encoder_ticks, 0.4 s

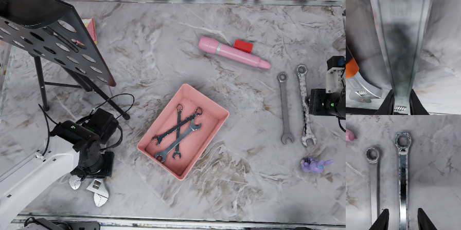R joints -15 100 66 -33 -6 -13, 387 -391 68, 41 0 -91, 0 -100 -1, 38. L joints -26 92 49 -60 2 -26, 172 217 17, -22 7 -97, -1 -100 -7, 23. Camera 149 0 755, 26 2 -97, 3 -100 -1
1876,3188,2801,1670,1975,1896,38,1758,3100,2605,1361,2071,1751,23

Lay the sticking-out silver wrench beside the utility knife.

1876,3188,2801,1670,1975,1896,38,1763,3088,2599,1354,2077,1751,0
